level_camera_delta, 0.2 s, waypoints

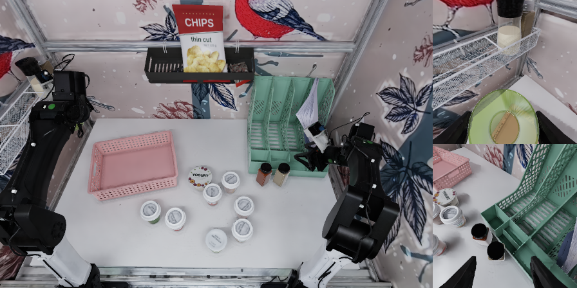R 302 664 514, -59 58 57, 71 2 71, 60. L -471 507 560, -66 48 58, 67 1 74, 72. Camera 877, 0 77 64, 100 0 0

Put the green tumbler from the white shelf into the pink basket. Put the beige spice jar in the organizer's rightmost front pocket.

R490540500503499497504 L520550520511485499495
